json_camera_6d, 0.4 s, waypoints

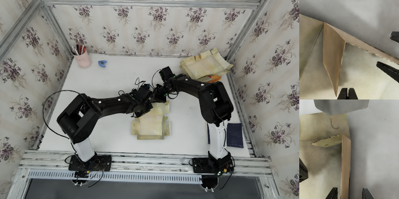R 14 -2 929, -61 40 69, 2 -85 52, 27. L -13 57 902, 31 18 93, 83 -52 -18, 0. Camera 832, 1 -51 -86
{"right": {"position": [0.014, -0.002, 0.929], "rotation": [-0.794, -0.331, -0.511, 0.022, -0.855, 0.519], "gripper": 0.027}, "left": {"position": [-0.013, 0.057, 0.902], "rotation": [-0.454, -0.836, 0.309, 0.834, -0.521, -0.181], "gripper": 0.000}}

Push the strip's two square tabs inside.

{"right": {"position": [0.024, -0.017, 0.905], "rotation": [-0.791, -0.347, -0.504, 0.040, -0.851, 0.523], "gripper": 0.028}, "left": {"position": [-0.016, 0.066, 0.916], "rotation": [-0.470, -0.827, 0.308, 0.833, -0.531, -0.154], "gripper": 0.000}}
